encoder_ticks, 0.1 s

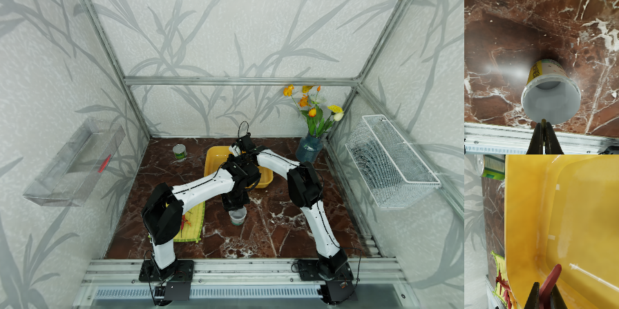R joints 33 138 113 -30 -32 39, 441 90 86, 12 72 -69, 13 -70 -71, 10. L joints -50 104 85 -70 0 -64, 208 40 124, -2 -3 -100, 23 -97 2, 3. Camera -128 59 868, 64 -1 -76, 0 -100 0
2428,3618,3336,1708,1683,2491,10,1479,3227,3020,1251,2053,1319,3

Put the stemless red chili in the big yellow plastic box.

2423,3659,3374,1661,1733,2463,6,1468,3265,3038,1261,2038,1355,0
